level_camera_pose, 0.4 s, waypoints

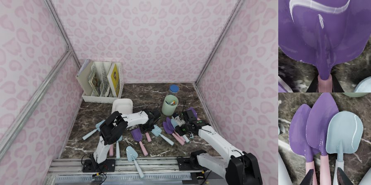R 294 830 335, -17 94 29, 87 0 49, 33. L 60 881 343, 2 100 1, 95 -2 31, 20. Camera 894, 1 77 64, 100 -1 0
R574708334483594529587500549033 L515720336502600501595498531020

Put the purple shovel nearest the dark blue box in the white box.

R574708334483594529587500549031 L514715335501600500595499530000
